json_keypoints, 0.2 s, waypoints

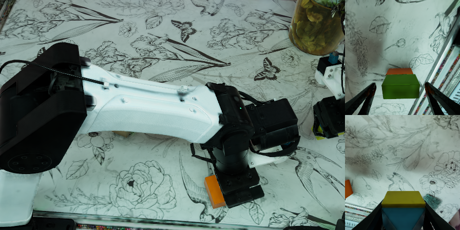R 221 -284 114, 19 5 -98, 30 -95 0, 59. L 125 -96 60, 6 -19 -98, -95 -32 0, 93. Camera -158 12 701, 55 3 -83, 6 -100 1
{"right": {"points": [198.5, -290.4, 231.4, 208.9, -246.0, 113.5, 233.1, -321.6, 113.9]}, "left": {"points": [117.0, -73.2, 177.3, 71.3, -114.6, 59.9, 178.2, -78.1, 59.7]}}

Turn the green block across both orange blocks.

{"right": {"points": [198.3, -290.3, 231.2, 214.8, -265.4, 113.4, 226.7, -302.2, 113.6]}, "left": {"points": [116.0, -69.3, 170.3, 69.8, -109.7, 52.6, 177.1, -73.2, 52.5]}}
